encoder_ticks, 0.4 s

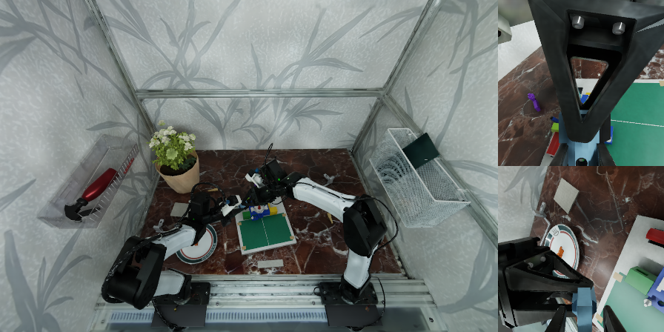R joints 40 107 83 -32 -36 25, 298 67 163, -2 74 -67, 42 -60 -68, 31. L joints -18 77 25 27 38 30, 291 95 144, 46 -82 -33, -89 -41 -20, 22. Camera -125 54 902, 64 0 -77, 0 -100 -1
2498,3269,2996,1685,1643,2331,31,1845,2926,2336,2352,2481,2390,22

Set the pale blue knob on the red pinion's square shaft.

2498,3270,2996,1692,1640,2329,31,1845,2926,2336,2352,2479,2390,0
